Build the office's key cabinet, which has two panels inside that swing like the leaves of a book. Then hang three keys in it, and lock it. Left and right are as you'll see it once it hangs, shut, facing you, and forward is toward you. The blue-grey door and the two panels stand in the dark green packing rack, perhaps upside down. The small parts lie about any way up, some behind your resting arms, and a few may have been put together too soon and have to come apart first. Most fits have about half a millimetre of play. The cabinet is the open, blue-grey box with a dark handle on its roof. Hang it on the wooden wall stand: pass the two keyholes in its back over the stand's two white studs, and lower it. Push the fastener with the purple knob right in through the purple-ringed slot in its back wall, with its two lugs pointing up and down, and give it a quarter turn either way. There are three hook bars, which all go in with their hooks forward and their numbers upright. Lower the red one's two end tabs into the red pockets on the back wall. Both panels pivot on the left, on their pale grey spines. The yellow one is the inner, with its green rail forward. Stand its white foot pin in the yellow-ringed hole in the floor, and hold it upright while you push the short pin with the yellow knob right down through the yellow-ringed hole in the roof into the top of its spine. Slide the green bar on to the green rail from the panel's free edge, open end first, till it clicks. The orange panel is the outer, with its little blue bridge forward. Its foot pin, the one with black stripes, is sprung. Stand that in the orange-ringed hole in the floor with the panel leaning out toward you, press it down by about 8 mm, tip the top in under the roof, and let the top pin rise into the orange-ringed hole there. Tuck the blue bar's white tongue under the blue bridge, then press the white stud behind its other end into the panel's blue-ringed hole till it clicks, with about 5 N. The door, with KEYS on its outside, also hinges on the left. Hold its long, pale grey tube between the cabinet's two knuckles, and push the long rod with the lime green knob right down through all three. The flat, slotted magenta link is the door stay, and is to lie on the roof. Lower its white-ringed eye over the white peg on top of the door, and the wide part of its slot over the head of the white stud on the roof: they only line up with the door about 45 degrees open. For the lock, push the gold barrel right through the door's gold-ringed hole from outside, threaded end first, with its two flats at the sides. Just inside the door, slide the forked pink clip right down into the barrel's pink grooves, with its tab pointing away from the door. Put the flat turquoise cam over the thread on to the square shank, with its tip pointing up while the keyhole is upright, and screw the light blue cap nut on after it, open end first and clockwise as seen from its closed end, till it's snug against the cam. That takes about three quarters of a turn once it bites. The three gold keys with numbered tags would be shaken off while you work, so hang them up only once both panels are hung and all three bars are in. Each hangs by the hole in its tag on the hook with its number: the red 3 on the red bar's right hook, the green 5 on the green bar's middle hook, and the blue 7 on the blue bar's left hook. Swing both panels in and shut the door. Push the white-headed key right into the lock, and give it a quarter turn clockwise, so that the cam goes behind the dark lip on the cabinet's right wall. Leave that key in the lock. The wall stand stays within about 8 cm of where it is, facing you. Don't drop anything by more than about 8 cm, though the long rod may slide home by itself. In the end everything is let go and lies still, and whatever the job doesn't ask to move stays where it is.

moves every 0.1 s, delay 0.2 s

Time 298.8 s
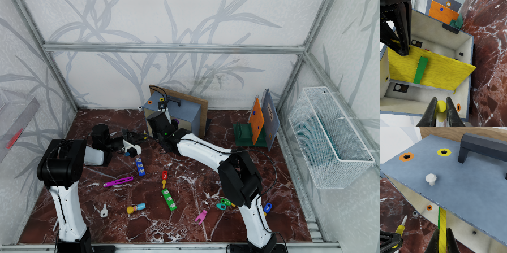C550 R480678403485551585599501517006 L459695397591512540506591458012

R504505500 L507471501475503491490
R503505500497499499495 L507466502474503490490
R504505500497499499495 L508465502473502490490
R504505500 L508466500471502490490
R504505500497499499495 L508466500470502491490
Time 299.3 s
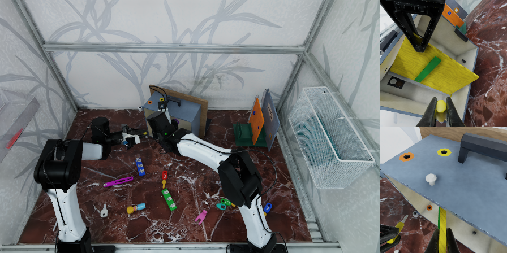C550 R480678403485551585599501517006 L460687400592514536514575435012

R504505500 L508464500470502491490
R504505500 L507463500471501491490
R504505500 L507463498470500491490
R504505500497499499495 L507462498470499492490
R504505500 L507460499470499492490
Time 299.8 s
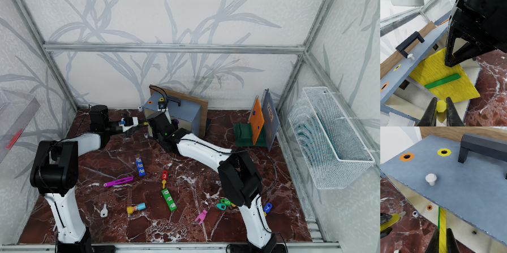C550 R480678403485551585599501517006 L461675403593516532521548415012

R504505500 L507458501471497492490
R504505500 L507458502471496493490
R504505500 L507458507471492494490
R504505500 L507457513472489496490
R504505500 L509462522477486498490
